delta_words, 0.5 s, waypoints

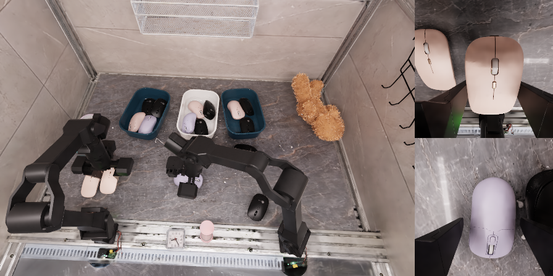R -57 785 311, -20 98 3, 12 0 99, 68. L -330 753 298, 0 98 -18, 100 -1 -4, 51. Camera 821, 1 85 52, 100 -2 0

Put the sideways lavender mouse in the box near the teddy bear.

R left 1 cw 3 open 8 L down 10 tipaway 0 close 11
